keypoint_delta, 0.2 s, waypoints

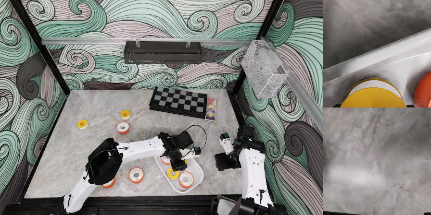R 293 769 318, -3 98 17, 99 0 16, 80. L 101 856 358, 34 94 5, 18 -2 -98, 57. Camera 888, 0 77 64, 100 -1 0

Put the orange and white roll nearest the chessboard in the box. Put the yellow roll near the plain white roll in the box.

R500500500496500499504500501 L502510502495502513496500494
